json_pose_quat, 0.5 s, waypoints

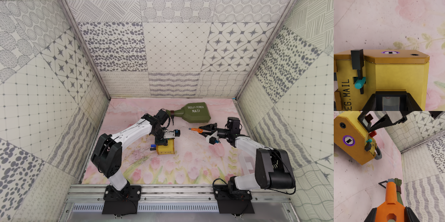R 305 -152 164, 30 93 -22, 53 3 85, 33. L 253 67 116, -1 -35 -94, -100 0 0, 34. Camera -128 62 882, 63 0 -77, 0 -100 0
{"right": {"position": [0.305, -0.152, 0.164], "rotation": [0.065, -0.312, -0.715, -0.622], "gripper": 0.033}, "left": {"position": [0.253, 0.067, 0.116], "rotation": [0.129, 0.695, -0.696, 0.126], "gripper": 0.034}}

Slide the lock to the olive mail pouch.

{"right": {"position": [0.306, -0.152, 0.164], "rotation": [0.062, -0.314, -0.714, -0.623], "gripper": 0.000}, "left": {"position": [0.246, 0.129, 0.120], "rotation": [0.236, 0.582, -0.759, 0.170], "gripper": 0.000}}
